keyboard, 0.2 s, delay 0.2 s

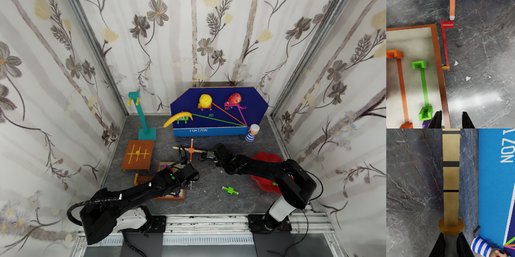R 168 830 471, -4 72 69, 11 -69 72, 14. L -32 819 306, 16 90 40, 98 -10 -16, 24. Camera 912, 1 78 63, 100 -1 0

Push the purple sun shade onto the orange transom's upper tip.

R> f1 s1 l1 x14 L> a4 f2 s13 k1 q1
